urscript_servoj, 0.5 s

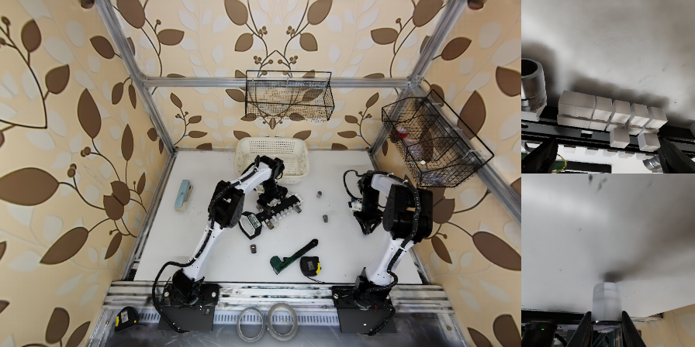R joints -11 112 74 -76 13 -25, 238 -387 45, -44 -14 -89, 31 -95 -1, 23. L joints -35 146 130 -80 18 -81, 359 -8 33, -23 -22 -95, 74 -68 -3, 89. Camera -137 43 890, 62 2 -78, 1 -100 -1
servoj([-0.1976, 1.9607, 1.2874, -1.3211, 0.2211, -0.4395]) # right
rq_move(191) # right
servoj([-0.6084, 2.5426, 2.2638, -1.3987, 0.3169, -1.4184]) # left
rq_move(10) # left

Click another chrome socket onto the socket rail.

servoj([-0.0534, 1.6464, 1.0957, -1.1711, 0.0365, -0.3847]) # right
rq_move(233) # right
servoj([-0.6173, 2.5531, 2.2157, -1.3491, 0.3114, -1.4094]) # left
rq_move(7) # left
